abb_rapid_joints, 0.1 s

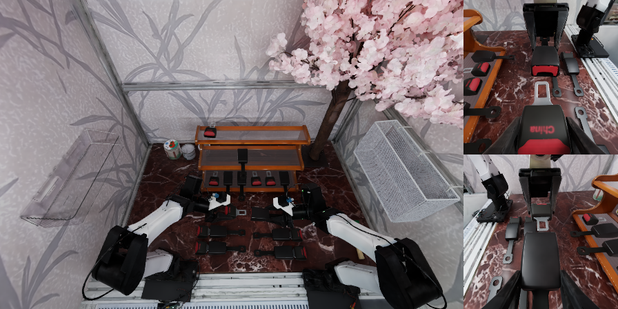R joints 22 73 28 -1 -60 -40, 198 -69 141, 1 94 -35, 100 -2 -1, 46. L joints -17 71 34 -18 59 52, 202 90 140, 2 -90 -43, -100 -2 0, 50. Camera -125 51 905, 63 5 -77, 6 -100 -1
T_ROB_R: MoveAbsJ [21.6,72.7,28.3,-0.8,-59.9,-39.8], vmax, fine, tool0;
T_ROB_R: g_MoveTo 46.0;
T_ROB_L: MoveAbsJ [-16.6,71.5,33.5,-18.0,59.0,51.7], vmax, fine, tool0;
T_ROB_L: g_MoveTo 50.0;

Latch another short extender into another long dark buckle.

T_ROB_R: MoveAbsJ [21.6,72.4,28.4,-1.0,-60.8,-39.9], vmax, fine, tool0;
T_ROB_R: g_MoveTo 0.0;
T_ROB_L: MoveAbsJ [-16.7,71.2,33.8,-19.5,60.0,52.2], vmax, fine, tool0;
T_ROB_L: g_MoveTo 8.1;
